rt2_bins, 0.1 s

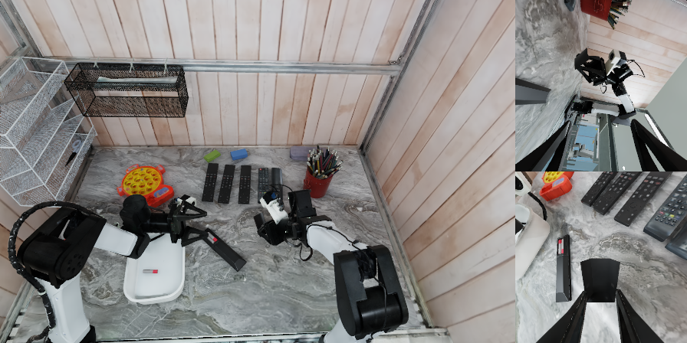R 352 -138 70, 34 59 -73, 62 -73 -30, 40. L 320 43 143, -1 -100 0, 26 0 96, 81. Camera -86 -97 879, 64 -1 -77, 2 -100 3

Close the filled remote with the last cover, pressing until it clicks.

0 128 131 129 130 117 136 162 128 128 128 128 128 128 32
